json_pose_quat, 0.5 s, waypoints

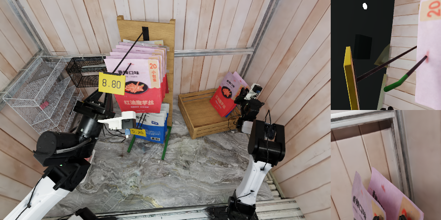R 553 -505 244, 95 -27 14, -24 -95 -21, 19. L 258 128 570, 72 -41 55, 55 -13 -82, 2. Camera -94 -9 858, 66 -4 -75, -8 -100 -1
{"right": {"position": [0.553, -0.505, 0.244], "rotation": [0.026, 0.638, -0.158, 0.753], "gripper": 0.019}, "left": {"position": [0.258, 0.128, 0.570], "rotation": [0.502, -0.203, 0.427, -0.724], "gripper": 0.002}}

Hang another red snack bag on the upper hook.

{"right": {"position": [0.567, -0.487, 0.243], "rotation": [-0.014, 0.641, -0.135, 0.756]}, "left": {"position": [0.242, 0.132, 0.582], "rotation": [0.484, -0.196, 0.516, -0.679]}}
